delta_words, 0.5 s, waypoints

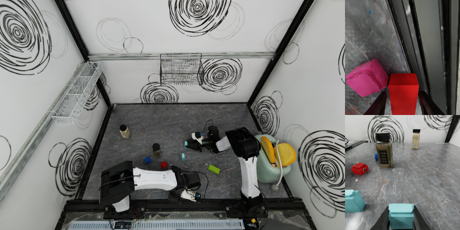R 95 862 483, -98 18 1, 1 0 100, 31. L 22 871 191, 0 100 0, -28 0 -96, 50. Camera 894, 0 76 65, 100 0 0

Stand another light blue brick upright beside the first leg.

R left 2 up 1 near 1 ccw 1 close 31 L right 0 tipaway 0 close 1
